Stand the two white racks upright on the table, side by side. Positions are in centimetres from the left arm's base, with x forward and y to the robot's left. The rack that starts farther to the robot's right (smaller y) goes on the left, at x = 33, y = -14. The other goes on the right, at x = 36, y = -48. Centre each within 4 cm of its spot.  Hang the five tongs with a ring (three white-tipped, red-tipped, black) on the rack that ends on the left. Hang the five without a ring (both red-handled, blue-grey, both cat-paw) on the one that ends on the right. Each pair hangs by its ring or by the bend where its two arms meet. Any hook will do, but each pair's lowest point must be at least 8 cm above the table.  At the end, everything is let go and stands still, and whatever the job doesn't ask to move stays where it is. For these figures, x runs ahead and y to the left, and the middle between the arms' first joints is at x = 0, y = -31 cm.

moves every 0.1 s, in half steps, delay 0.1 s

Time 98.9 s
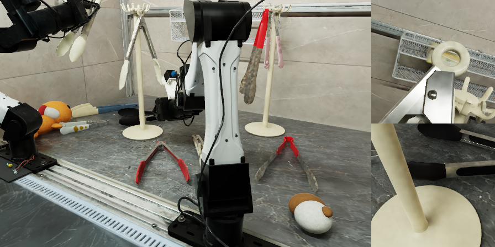C520 R484574467451546574586513549053 L441495464554478581576471442014

R591526439441528466500 L532538494503502517490
R595516441444528466500 L523532495504502514490
R595514441444524466505 L518528496503502512490
R589514438443522469505 L517528497503502512490
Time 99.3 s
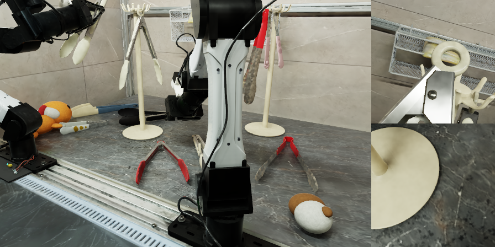C520 R496576462469570565594510534054 L443496464554479581577473442014

R575510439447518472500 L517530497503502512490
R566504443449518475500 L517530497503502512490
R557502448453514477500 L517528494503502512490
R552504451454514479500 L514520496502502511490
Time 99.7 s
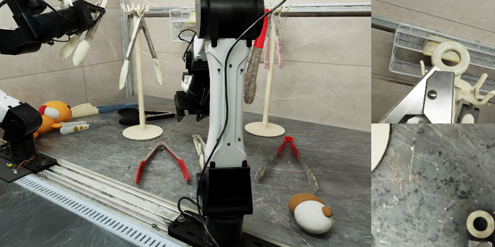C520 R505574458483584552597505524057 L444498464555480581577475442014

R548516452458512481500 L510512496501502506490
R543520452459510483500 L503506498
R535530462468508487500
R528534473478508490500
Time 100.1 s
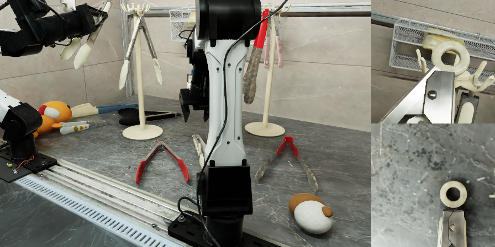C520 R510576456492592539598501518057 L445500464555481581578478442014

R520536476484504493500
R516532476486504497500
R514524477489502497500
R514520477489502497500
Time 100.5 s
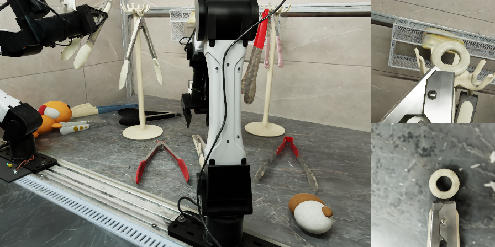C520 R511579455494593536598500518057 L446500463556481581578479441014

R512516478492502498500
R512514478492502498500
R511514479492502498500
R511514479492502498500
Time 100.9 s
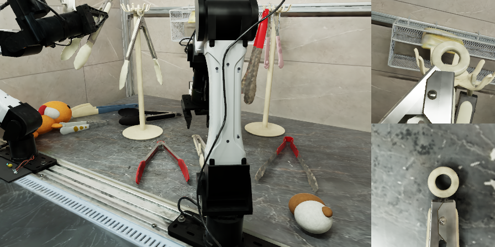C520 R511580455494593535598500517057 L445500463556481581578478441014

R509510480492502498500
R507506484494502499500
R503502489
R500500493
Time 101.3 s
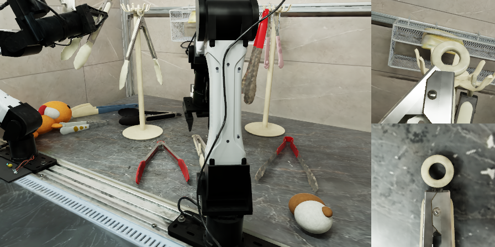C520 R512581453495594532599500516057 L445500463556481581578478441014

R501498497
R500496500
R500496500
R500496500
R500496500
R498494501
R499494503
R499494503
R499494503
R499494503
R500508504 L511498503501502497490
R503520508 L521498503
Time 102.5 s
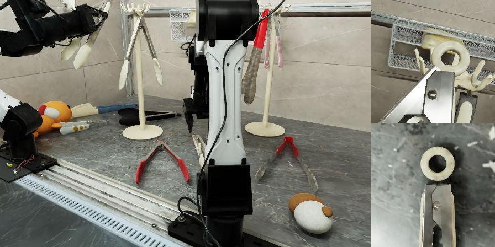C520 R512582452495595531599500516057 L445500463556481580577478441014

R501534509 L531502509
R502546511 L537508517
R500554512 L530506522
R500558512 L523504521
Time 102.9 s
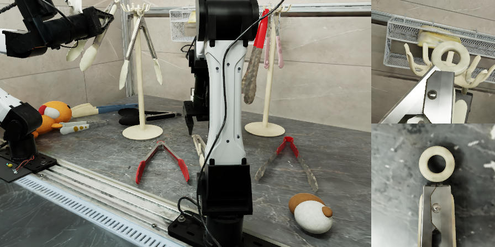C520 R512585452495594533599500516057 L450502466556481581578480441014

R500558512 L515500517499502494490
R502554511 L510500513
R502546511 L507502507
R501544509 L504504507
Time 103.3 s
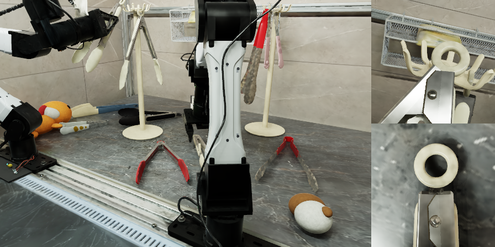C520 R512591453495594532599500516057 L452502467557481580577478440014

R500538507 L504508507
R500538504 L505508509
R499532503 L505508509500498500490
R499528503 L504506507
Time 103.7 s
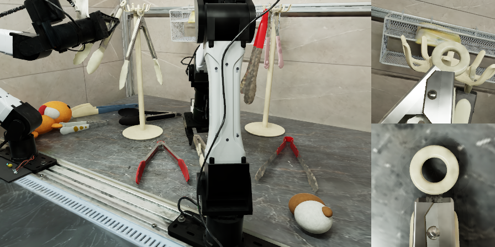C520 R512593453495594533599500516057 L452504468557481580577478440014

R499526503 L503504505
R501524502 L503502505
R500526500 L503502505
R500526500 L503500505
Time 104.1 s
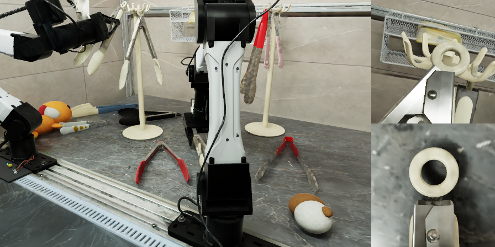C520 R512593454495594534599500516057 L452504468557481580577478440014

R500518500496498500473 L502500503
R500504500497498499473
R501502497497500499460
R501502497496500500470
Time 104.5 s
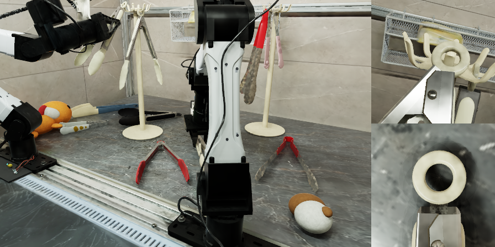C520 R512594454495594534599500516025 L453504469556481580577478441014

R500502496496500500476
R501502494496500500476
R500502496496500500476
R500502496
R501502497
R500502496
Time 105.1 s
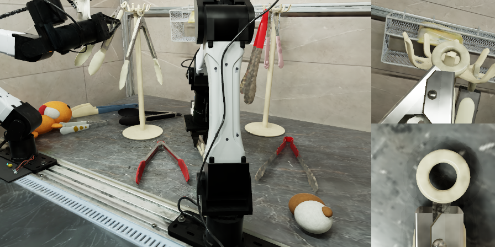C520 R512594454495594533599500516025 L453504469556481580577478441014

R500502496
R501502494
R501502494
R500502496
hold
R501484490494500499490 L503502501
R499468484492498498490 L503502501
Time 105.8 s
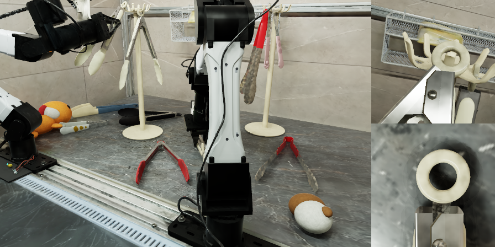C520 R512594453495595531599500516025 L453504469556481580577478441014

R499438487493498500490 L504506502
R499410494 L504510502
R490370511509494506490 L506508501501502497490
R485338521518490510490 L507506500501504494490
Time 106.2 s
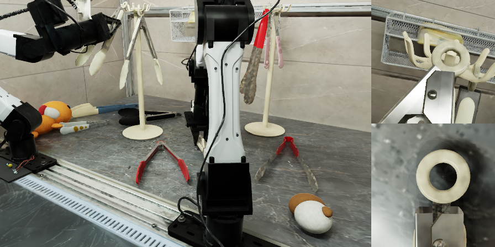C520 R512586451494597523599502517025 L453505469556480580577477440014

R473310536534480524490 L508504502502510485490
R463298542546472533490 L511500503505514474490
R456300543556462541490 L511498503505518466490
R450300545563456545490 L510492501505518462490
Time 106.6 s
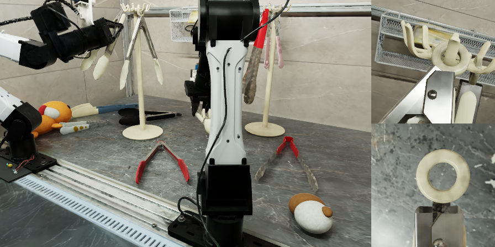C520 R510564457480591536596511525025 L455508470558476577573474437014

R449298543564454547490 L508496505505516466490
R448292542566454546490 L507506507504512472490
R446286538565454544490 L503502505502508480490
R442288536564456543490 L500498500502506487490
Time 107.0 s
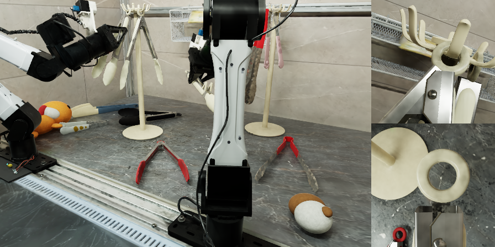C520 R506539464455573551587522544025 L457510472559466574565466432014

R448302534561458542490 L501498497500504496514
R456324535558460540490 L501502497499502498513
R467346530551464537490 L501502497500502500511
R473352524552466534490 L498504501
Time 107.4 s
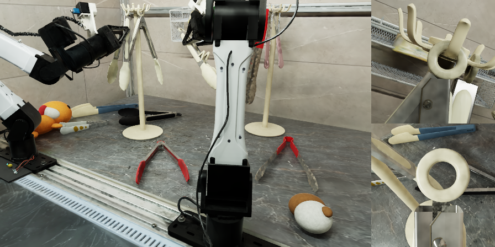C520 R502516471435550557574525562025 L458509472560465572563465431025

R461366517549468526490 L481506488498494501500
R445382510543470520490 L462508477501488502500
R433414506533474512490 L448514457503488505500
R425442504528478506490 L438520449504486510500
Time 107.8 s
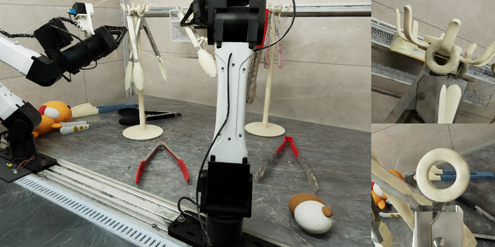C520 R499504475425536556565523572025 L455510467560463571562465429025

R422458499521482503490 L434512489508480514500
R430462497520484502490 L431500533512474519500
R447464498518488503490 L435496581509468525500
R461466501517490501490 L454506589505474535500
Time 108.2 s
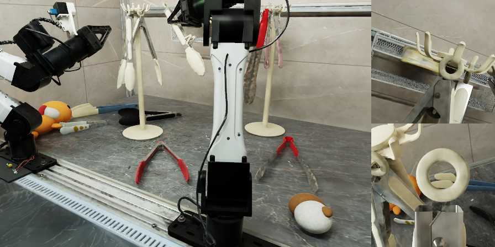C520 R489504474421535550559524577025 L441507469551459575569468435025

R472466503517494501490 L477520587495484545500
R478464502519494500490 L488528583484494550500
R481458500520496502490 L491536581471502551500
R483456499520496502490 L494546581458504554500
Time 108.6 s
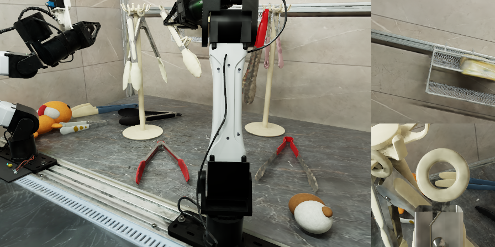C520 R488505475420535549559525577025 L430506487544472585585482450025

R485456498520496502490 L513560586448512560511
R485456498520496502490 L529574593440520566511
R486458497520496502490 L546588594434528564512
R491462496517498501490 L554590587434534560507
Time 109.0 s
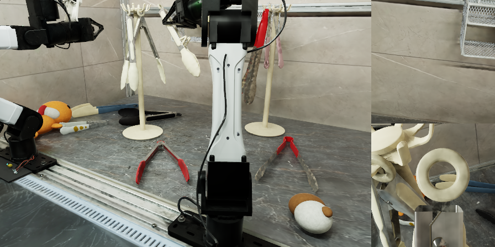C520 R487504475420534549558523578025 L431512503548505588588493453039

R494468494514498500490 L562590570438542555510
R497474492510498501490 L562586558442546550507
R498480489506498501490 L563588541445550548510
R499486491 L566584530447554544507
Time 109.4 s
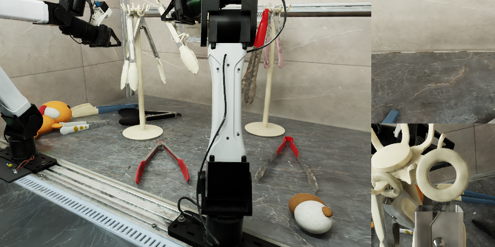C520 R486501476420531551558518580025 L441526518557547568578496438052

R499494494 L571590515448556542510
L571596508448558542507
L575602496451558542511
L578602489454560540508
